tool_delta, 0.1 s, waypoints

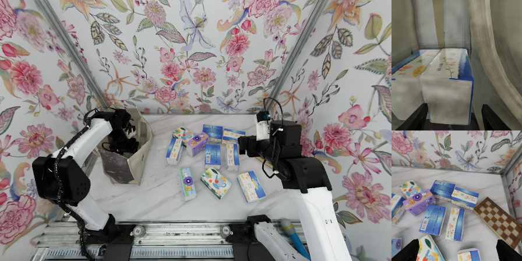R 216 457 333, -8 60 80, 100 0 10, 94. L -339 640 383, -3 100 -1, 100 3 -8, 70. Camera 793, 0 77 64, 100 0 0

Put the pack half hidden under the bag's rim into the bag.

R499500500500500500501 L489500488499500500501
